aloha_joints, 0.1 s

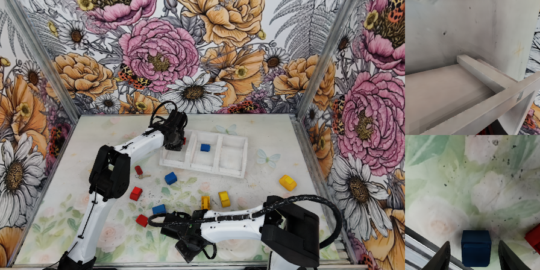R joints 72 94 50 -39 3 29, 99 -36 23, 10 10 -99, 68 -73 0, 56. L joints -29 142 120 -34 -10 -105, 546 36 48, 56 -11 -82, 81 -15 57, 30. Camera -146 -68 885, 65 0 -76, -1 -100 0
[-0.508, 2.487, 2.093, -0.600, -0.176, -1.836, 0.33, 1.258, 1.635, 0.869, -0.678, 0.056, 0.508, 0.61]

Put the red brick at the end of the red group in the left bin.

[-0.512, 2.484, 2.085, -0.575, -0.181, -1.842, 0.00, 1.257, 1.636, 0.867, -0.678, 0.058, 0.507, 0.61]
